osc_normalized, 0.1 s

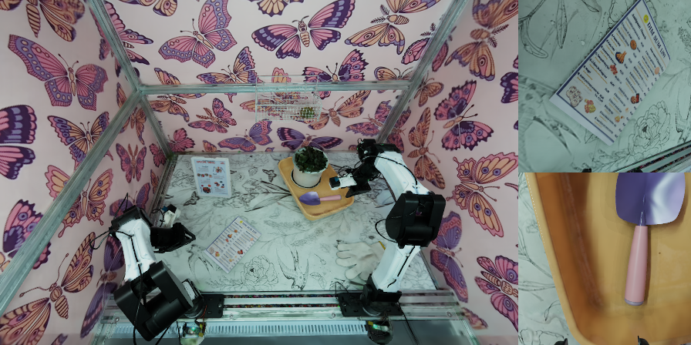R 381 -285 148, 5 22 -97, 98 17 9, 38. L 184 319 149, 26 -54 -80, 14 -80 59, 25. Camera -118 68 880, 64 1 -77, -1 -100 -1

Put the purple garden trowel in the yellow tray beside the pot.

[0.002, 0.001, 0.003, 0.000, 0.000, 0.000, 0.17, 0.000, 0.000, 0.000, 0.000, 0.000, 0.000, 0.44]
